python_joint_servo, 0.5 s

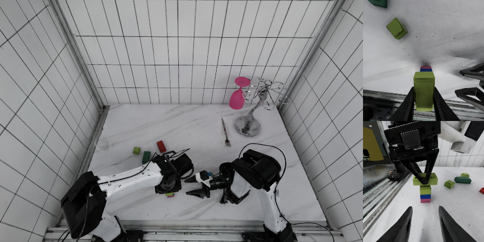R joints 35 126 28 86 -60 -9, 200 22 59, -12 99 -10, 99 12 -1, 50. L joints -52 87 58 -57 -9 -61, 186 109 87, 16 4 -99, 16 -99 -1, 31. Camera -119 47 893, 64 1 -76, 1 -100 0
right.servo_j([0.610, 2.198, 0.486, 1.509, -1.047, -0.157])
right.gripper.move(0.050)
left.servo_j([-0.905, 1.526, 1.017, -0.998, -0.156, -1.065])
left.gripper.move(0.031)

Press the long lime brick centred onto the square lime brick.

left.servo_j([-0.910, 1.540, 1.010, -0.971, -0.152, -1.072])
left.gripper.move(0.000)
